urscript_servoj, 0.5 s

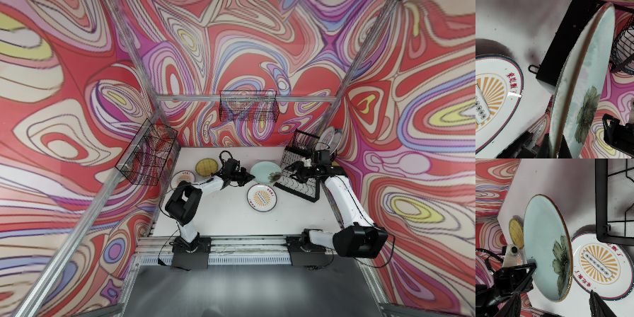R joints -2 74 70 -53 -34 44, 313 -227 249, 48 53 -70, -40 -58 -71, 60. L joints -33 100 60 7 39 -82, 334 -34 159, 21 -87 -44, 35 -35 87, 6. Camera -120 63 892, 64 -1 -77, 0 -100 0
servoj([-0.0409, 1.2829, 1.2198, -0.9327, -0.5862, 0.7729]) # right
rq_move(90) # right
servoj([-0.5706, 1.7471, 1.0410, 0.1205, 0.6783, -1.4296]) # left
rq_move(239) # left

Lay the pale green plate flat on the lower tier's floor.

servoj([-0.0242, 1.3293, 1.1884, -0.9744, -0.6342, 0.7637]) # right
servoj([-0.5720, 1.7549, 1.0385, 0.1147, 0.6675, -1.4332]) # left
rq_move(255) # left
